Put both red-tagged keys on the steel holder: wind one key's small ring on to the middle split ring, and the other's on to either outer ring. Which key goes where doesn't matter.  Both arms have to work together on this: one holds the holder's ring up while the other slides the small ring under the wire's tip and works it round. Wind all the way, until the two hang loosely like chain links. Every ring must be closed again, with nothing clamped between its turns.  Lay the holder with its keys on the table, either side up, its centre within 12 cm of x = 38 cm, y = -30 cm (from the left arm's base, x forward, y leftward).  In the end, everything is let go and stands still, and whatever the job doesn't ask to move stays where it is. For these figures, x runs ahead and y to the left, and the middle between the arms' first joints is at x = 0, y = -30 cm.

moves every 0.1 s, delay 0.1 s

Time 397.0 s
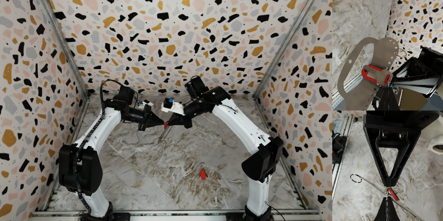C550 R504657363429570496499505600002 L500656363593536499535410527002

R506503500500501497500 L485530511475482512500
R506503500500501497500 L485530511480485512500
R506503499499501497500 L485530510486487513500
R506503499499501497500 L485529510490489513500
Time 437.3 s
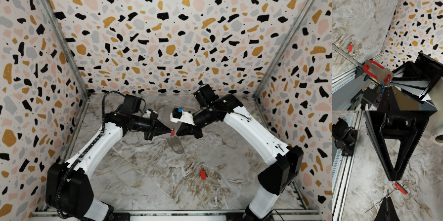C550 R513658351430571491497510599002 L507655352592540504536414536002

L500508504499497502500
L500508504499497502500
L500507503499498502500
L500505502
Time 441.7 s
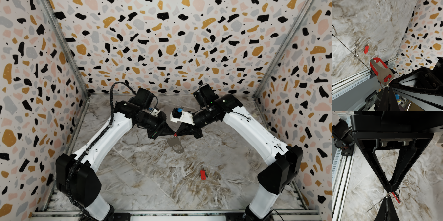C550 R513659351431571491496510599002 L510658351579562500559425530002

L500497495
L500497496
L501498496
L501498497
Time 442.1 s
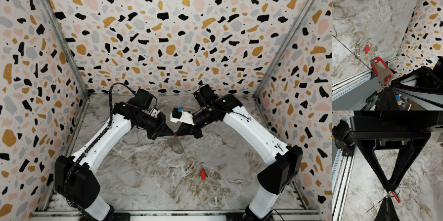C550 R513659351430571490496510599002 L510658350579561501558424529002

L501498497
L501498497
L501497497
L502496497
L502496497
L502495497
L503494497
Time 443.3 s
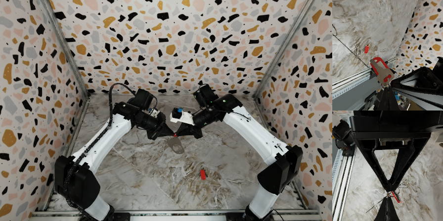C550 R513658350430571490496510599002 L510658350579562501558425531002

L503494498
R501501502 L503495498
R501501502 L503496499
R501501502 L502499498
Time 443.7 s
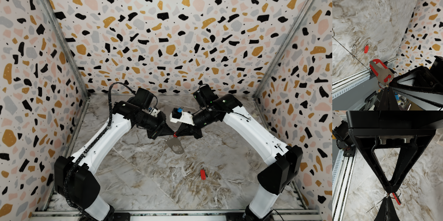C550 R513659350431572490496510599002 L510656350579562501559425530002

R499499502 L502500499
R496497498 L500503502
R495496494498498503499 L497505507
R497498492497498502499 L495506510502497502500
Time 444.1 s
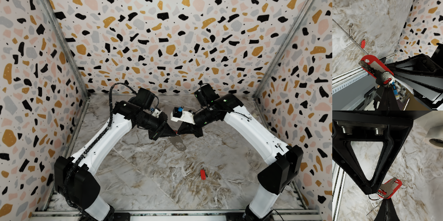C550 R514659353432573494499506600002 L512654347581559497557424530002

R497498492497498502499 L495506509502497502500
R497498492497498502499 L496506508502497502500
R498499493497499501499 L497506508502498502500
R498499493497499501499 L497506507502498502500
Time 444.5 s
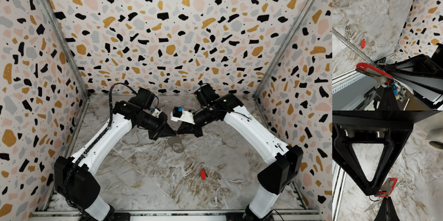C550 R514659353431572494498507600002 L512654347581559497557424530002

R499499493 L497505507502498502500
R499499494 L498505507502498502500
R499500494 L499503506
R499500494 L500502504
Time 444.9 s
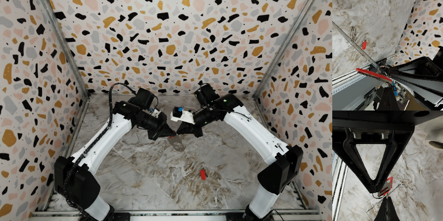C550 R514659353431572494498507600002 L511655348580560498558424531002

R499500494 L500502504
R499499495 L500501504
R499498495 L500500504
R499498495 L500500504
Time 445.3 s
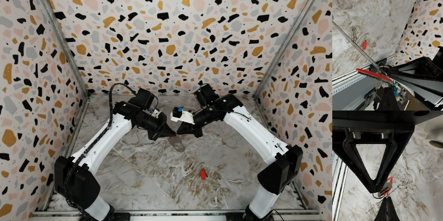C550 R514659353431572493498508600002 L511656348580560498558424531002

R499498495 L500500503
R499498495 L501500503
R499498495 L500500503
R499498495 L500500503
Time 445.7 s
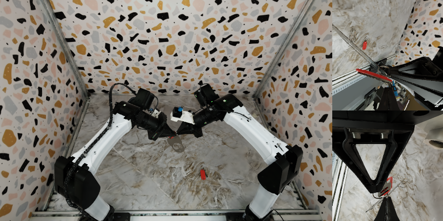C550 R514659353431572493499508600002 L511656348580560498558424531002

R499498495 L500500503
R499498496 L500500503
R499498496 L500500503
R499498496 L500500503
R499498496 L500500503
R499498496 L500500503
R499498496 L500500501
R499498496 L499500498
R499498496 L498500496
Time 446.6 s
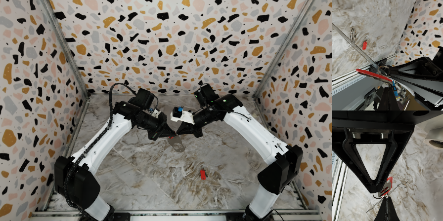C550 R514659353431572493499508600002 L511656348580560498558424530002

R499498497 L498500494
R500498498 L495499495
L493498497
L490497499
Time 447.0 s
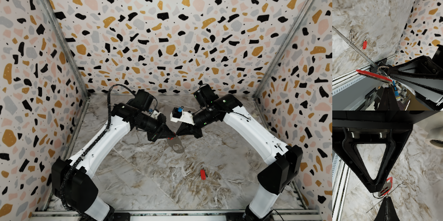C550 R513659351430571491497510599002 L510655346580560499557424529002

R501500502 L486497500
R501499502 L484497503
R500499506503501500499 L485497503
R504500514506503499499 L494496498495504499500
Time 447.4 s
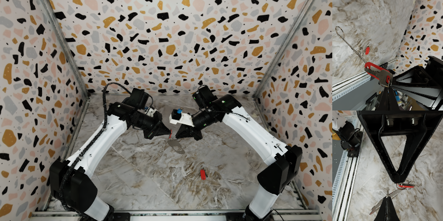C550 R512659347430570485494515599002 L505655352579561506558423528002

R506501517507504498499 L499496496494505498500
R505501515507504498499 L501498492492505498500
R504501514506503498499 L502498489492505498500
R503501510505502498499 L504496489492505498500
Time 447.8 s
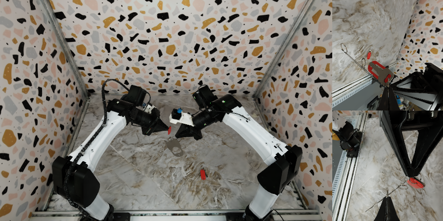C550 R513659349430570488495512599002 L504656356578562507558424527002

R502501506503501499499 L505495490492505497500
R501500503 L504495488492505497500
L505497487491505497500
L506497487491505497500
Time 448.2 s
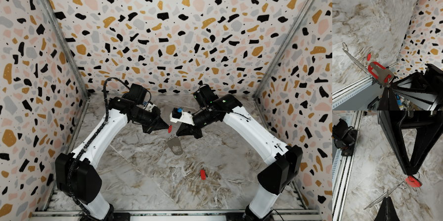C550 R513659351431571491497510599002 L504656358578562507559424527002

L507496487491505497500
L506496485491505497500
L505495483492505497500
L505494482492505497500
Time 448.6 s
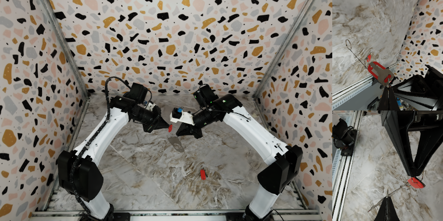C550 R513659351431571491497510599002 L505657359578563507559424527002

L505494481492505497500
L504495482492505497500
L503497484492504497500
L502499487493503498500
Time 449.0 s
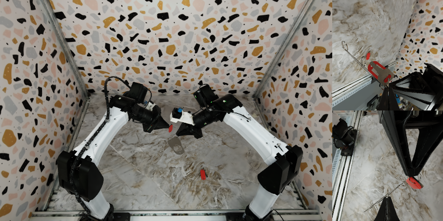C550 R513659351431571491497510599002 L505655357579561503558424528002

L502500492495502499500
L502500495
L501500498
hold
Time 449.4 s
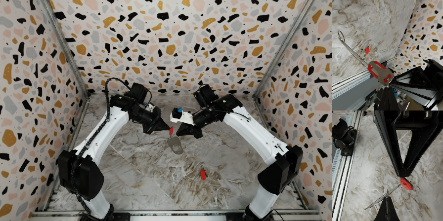C550 R513659351431571491497510599002 L505655355580561499558424531002

hold
hold
hold
hold
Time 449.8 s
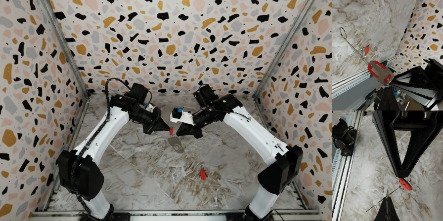C550 R513659351431571491497510599002 L506655355580560499558424531002

hold
hold
hold
hold
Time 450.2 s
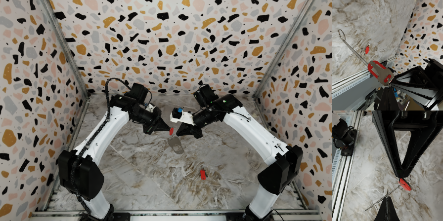C550 R513659351431571491497510599002 L506655355580560499558424531002

hold
hold
hold
hold
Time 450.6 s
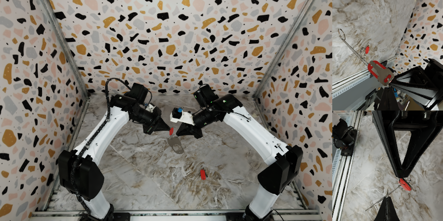C550 R513659351431571491497510599002 L506655355580560499558424531002

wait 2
L502501500500499499500
L503502499
L505503497499499498500
L504504495497499498500
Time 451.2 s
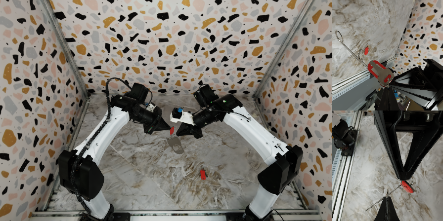C550 R513659351430571491497510599002 L507656355580560499557423529002

L504503494496498497500
L504500493497498497500
L505499492496498496500
L506497492497499496500
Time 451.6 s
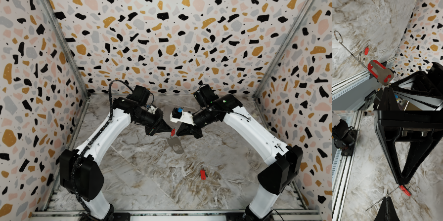C550 R513659351430571491497510599002 L508658355580559499557424532002

L505497492497499495500
L505497492496499495500
L503496492497499496500
L502495493498499497500
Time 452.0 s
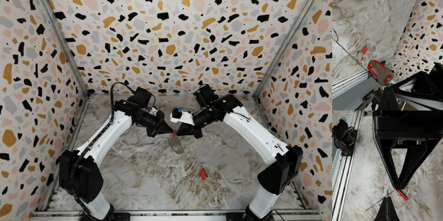C550 R513659351430571491497510599002 L510659354582558498555423533002

L501494494498499497500
L500495494498499497500
L500496494498499498500
L500496494498500498500
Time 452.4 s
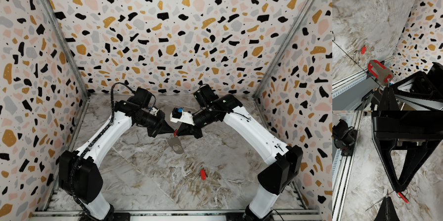C550 R513659351430571491497510599002 L510659354582557499554423534002

L500496495
L500497497
L500500498
hold
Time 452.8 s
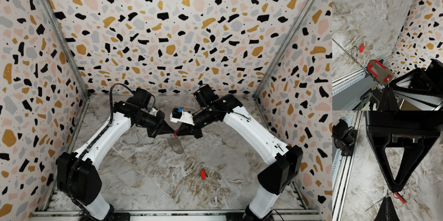C550 R513659351430571491497510599002 L510657353583555498553422534002

hold
hold
R500500500500500500506
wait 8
L499500499
L499499498
L499499498
L499499497
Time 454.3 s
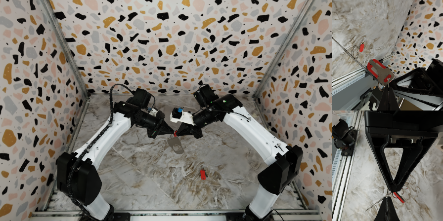C550 R513659351430571491497510599002 L510657352583555498552422534002

L500500497
L500501496
L500500496
L500500496
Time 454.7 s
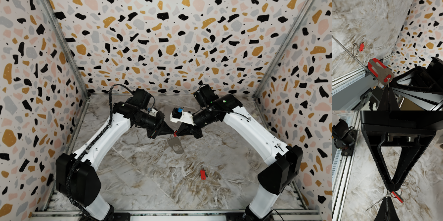C550 R513659351430571491497510599002 L510657351583555498553422534002

L500499498
hold
hold
hold
